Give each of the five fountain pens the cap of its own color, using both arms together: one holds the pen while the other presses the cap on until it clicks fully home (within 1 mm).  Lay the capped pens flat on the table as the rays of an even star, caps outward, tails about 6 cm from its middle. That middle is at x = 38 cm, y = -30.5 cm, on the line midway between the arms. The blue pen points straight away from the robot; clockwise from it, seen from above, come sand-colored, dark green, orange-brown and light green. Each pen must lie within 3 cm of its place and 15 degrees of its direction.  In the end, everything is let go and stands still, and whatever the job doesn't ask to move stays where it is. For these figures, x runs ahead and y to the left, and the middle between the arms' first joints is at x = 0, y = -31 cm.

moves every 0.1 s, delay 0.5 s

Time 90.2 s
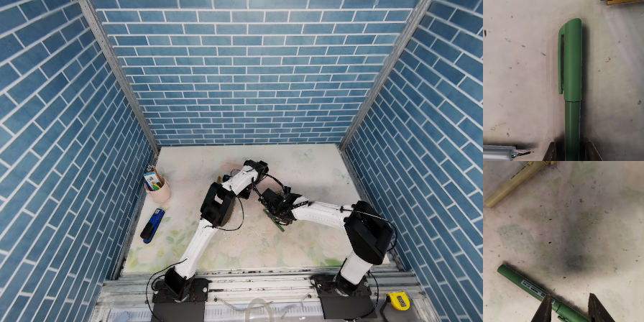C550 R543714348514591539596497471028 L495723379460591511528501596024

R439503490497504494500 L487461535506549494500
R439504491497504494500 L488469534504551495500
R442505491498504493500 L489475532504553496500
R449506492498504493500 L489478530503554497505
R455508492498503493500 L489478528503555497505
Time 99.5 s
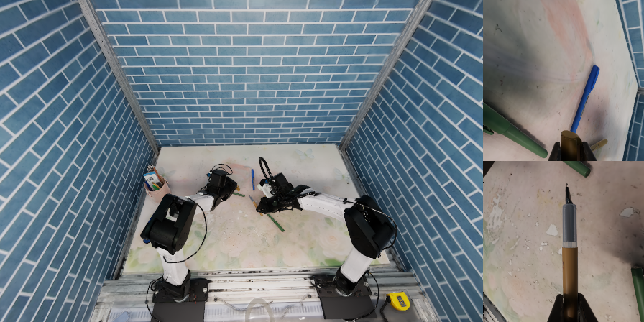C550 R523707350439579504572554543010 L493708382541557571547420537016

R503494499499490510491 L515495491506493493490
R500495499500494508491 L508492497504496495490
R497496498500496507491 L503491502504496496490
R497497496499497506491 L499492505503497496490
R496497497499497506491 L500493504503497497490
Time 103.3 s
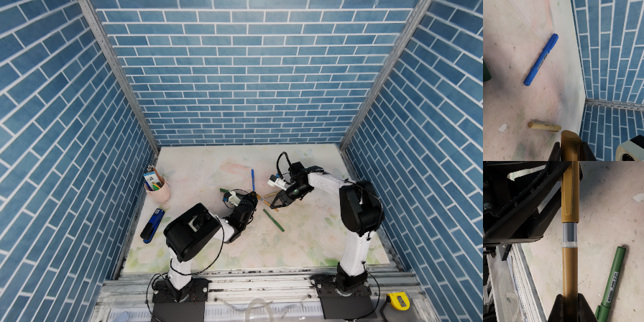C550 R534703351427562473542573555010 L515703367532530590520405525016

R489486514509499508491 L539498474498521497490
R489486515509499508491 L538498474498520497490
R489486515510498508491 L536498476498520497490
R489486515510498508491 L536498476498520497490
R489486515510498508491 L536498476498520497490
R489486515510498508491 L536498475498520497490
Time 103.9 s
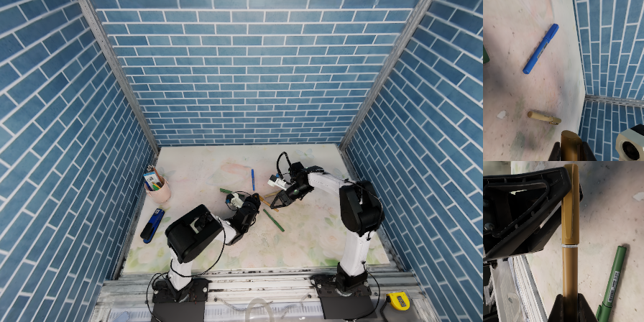C550 R534703351426562473542573554010 L517703365535531589520405525016

R489486515510498508491 L536498476498520497490
R489486515510498508491 L536498476498520497490
R494493508506499504491 L518498488500510499490
R500499502502499500491 L501498500501500501490
R501500501501500500491 L497498503501499501490
R502502500 L493499505501498501490
R502501500 L495499504501499501526
L496498503501499501526
L498498502501499501521
L498498502
L498498502
L498499501
L493501495499503503500
L488503489497506505500
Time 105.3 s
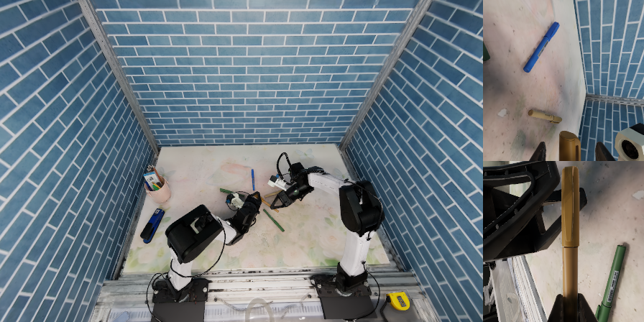C550 R534704351427562473542573554010 L517703365534531589520405525041

R501502495501492496491 L478509480491512511500
R501505490503485493491 L469514475485517516500
R495507490508473490491 L462516473481523521500
R489510489511463488491 L458521471478527525500
R482511491516456489491 L456526470478530528500
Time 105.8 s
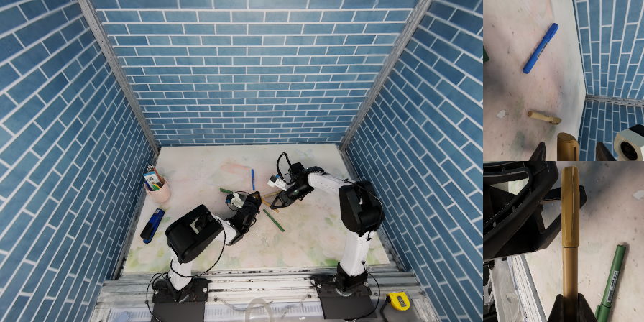C550 R534704351427562473542573554010 L517703364535532588522406525041

R481510492518452490491 L456529468478531530500
R481510494520451493491 L458525470480532531500
R480510497522451496491 L460515474483533530500
R480512497522451499491 L460508478487534530500
R479513498522451501491 L458506480490534531500
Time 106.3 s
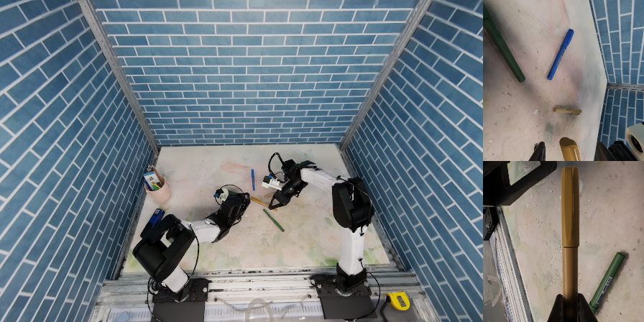C550 R530706351443573463527560576010 L500701360541552575545417533041

R476514499522451504491 L456506482493534533500
R474515500521450507491 L455507485495534534500
R473518500520451510491 L455507488497533535494
R471521501519452512491 L453508492499533536494
R477526500514462510491 L457508493501529532495
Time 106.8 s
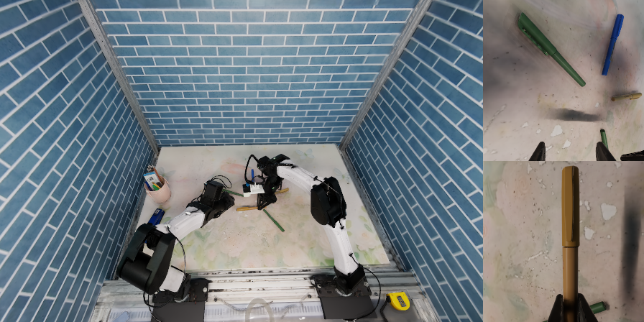C550 R518709353467586462474530592010 L482704358536578552580446526041

R479530501511471509491 L461506496503525528500
R488528500506484505491 L472506495502517520500
R494525499502493501491 L481504495501511513500
R500521496499498498491 L489504494499506507500
R501518495497499497491 L493504493499503504500
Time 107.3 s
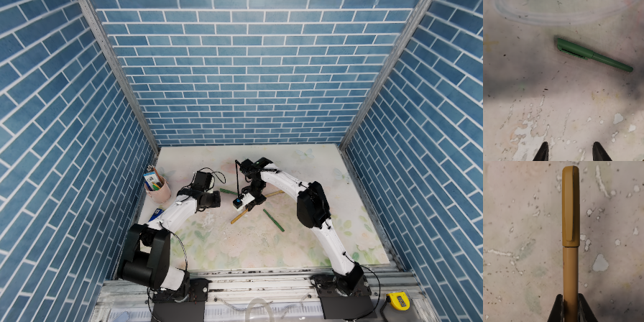C550 R506715354474591468424501565010 L466703358519589542598483493035

R502514494497499497491 L495504492498502502500
R501512494497500497491 L496504492
R501509495498500497491 L497504492
R501509495498500497491 L497504492
R501509494497500497491 L497503492
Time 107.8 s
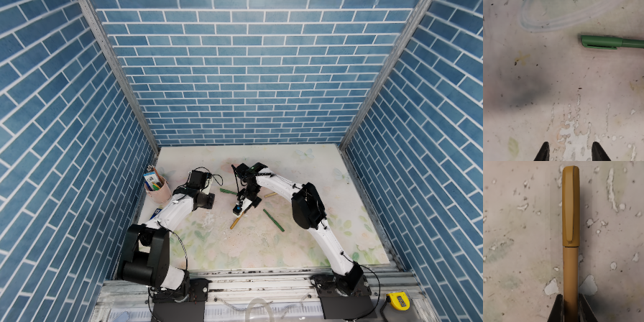C550 R503721355473591470417494555010 L459703359510590543598500478034

R501508494497500497491 L498502494
R501507494497500497491 L499499496
R501504495 L500499499
R501499498
R500497500
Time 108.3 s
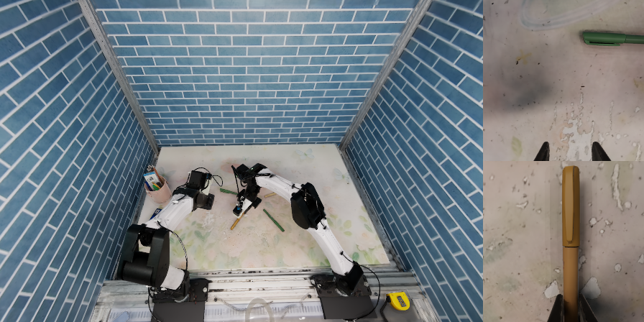C550 R503722355474592470416494554010 L458704358509590542597501477034

R500498501
hold
hold
hold
hold
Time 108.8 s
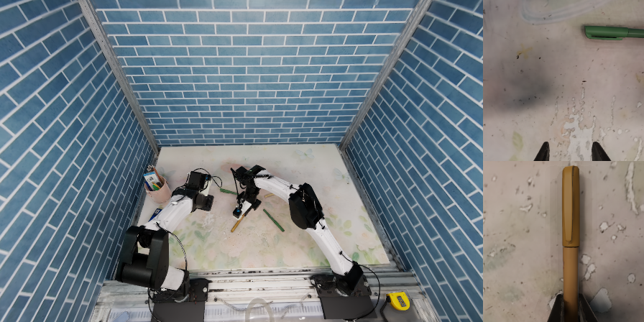C550 R503724353476591467416497554010 L458704357509591541597501477034

hold
hold
R500500501501500501540
R500499501501500501540
R500500501500500501531
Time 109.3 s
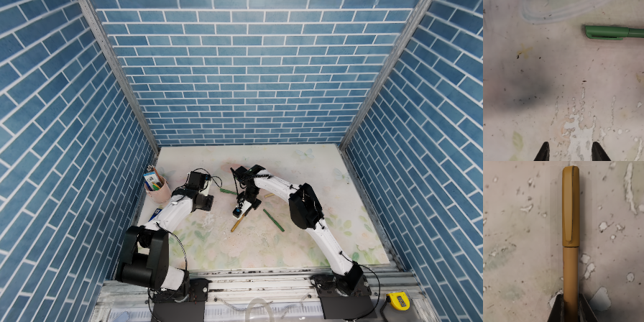C550 R504724353476591467416498554010 L458704357509591541597501477034

hold
hold
hold
hold
hold
R500491498500501500500
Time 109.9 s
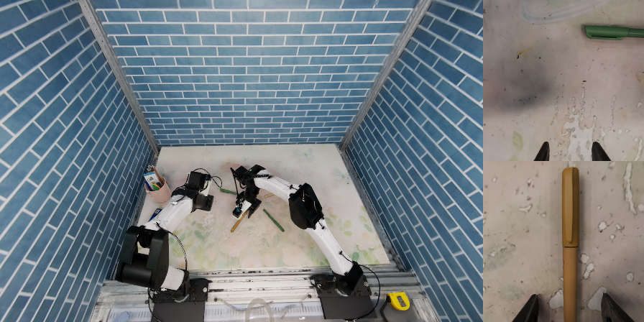C550 R503724353476591467416498554051 L458704357509591541597501477034

R501484498
R505474502501505501500
R508464506502509503500
R522457510504516504500
R534452517506523506500
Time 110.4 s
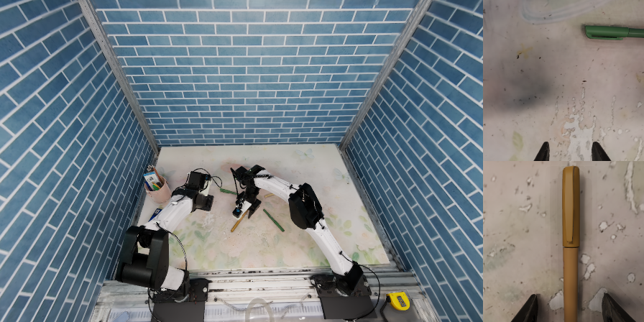C550 R504724353476591467416498554051 L458704357509591541597501477034

R552457520506531506500
R561463522505536506500
R568472519504539504500
R569478517503540504500
R570481515503539504500
R572483514503539503500
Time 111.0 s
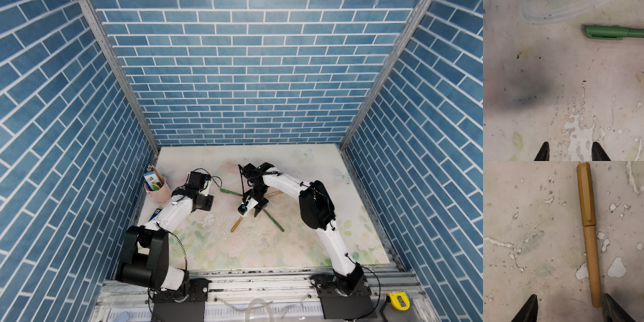C550 R516715354471592473428498569051 L458704357509591541597501477034

R566484514503535503500
R560486512503532503500
R543488510503523502500
R531490506503516502500
R514490506504509502500
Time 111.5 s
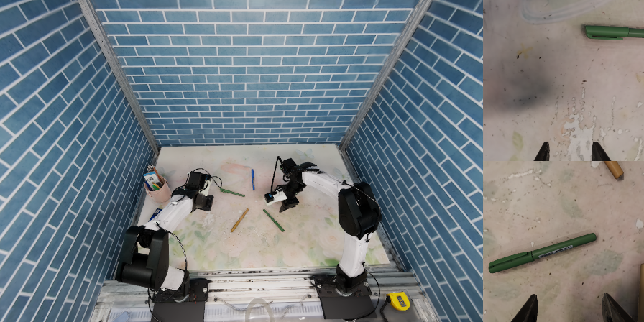C550 R546710357463592488467499594051 L458704357509591541597501477034

R504491504504504501500
R499490505504502501500
R498490505504501501500
R499490505504501501500
R499490505504501501500
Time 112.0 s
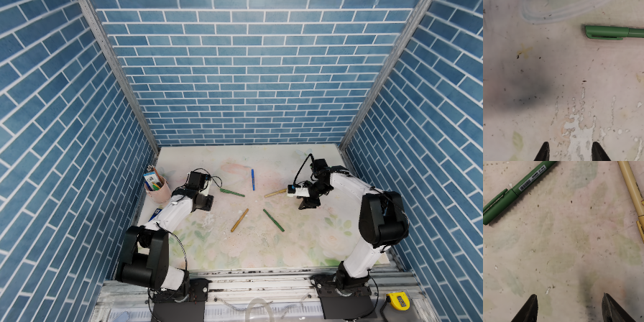C550 R569709360461592501503500600051 L458704357509591541597501477034

R499491504503501501500
R499494503
R499497502
R499498502
R499498502
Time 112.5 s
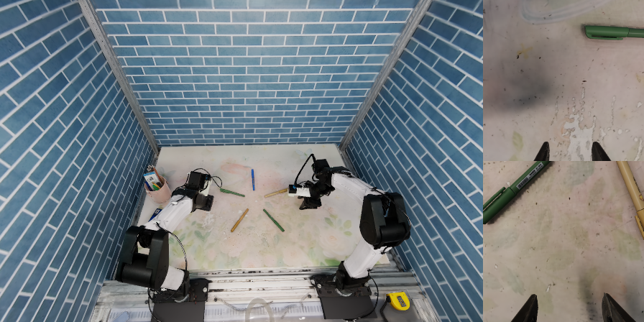C550 R569708360461592503505499600051 L458704357509591541597501477034

R499498502
R499498502
hold
hold
hold
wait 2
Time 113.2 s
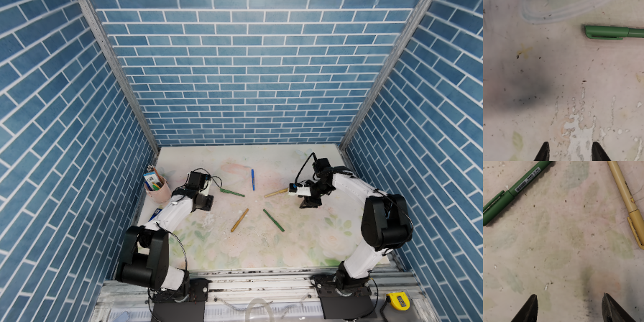C550 R568706361460592505505497600051 L458704357509591541597501477034

hold
hold
hold
hold
hold
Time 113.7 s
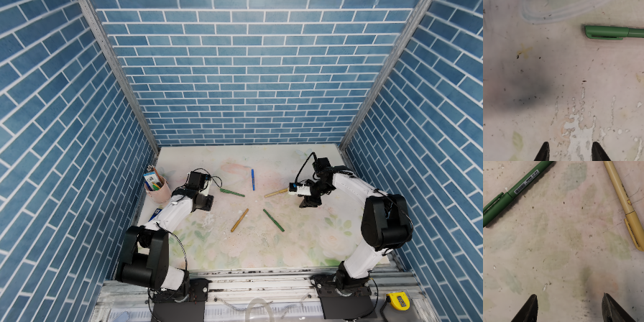C550 R568706361460591505505497600051 L458704357509591541597501477034

hold
hold
hold
hold
hold
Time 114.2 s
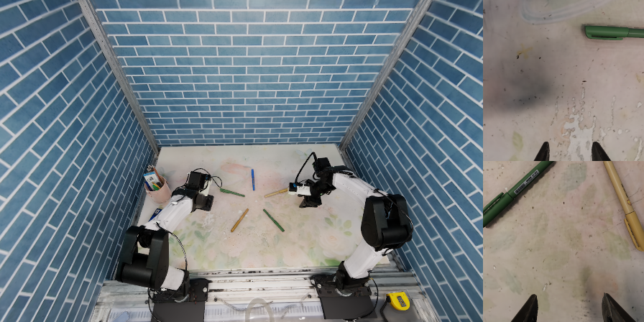C550 R568706361460591505505497600051 L458704357509591541597501477034

done
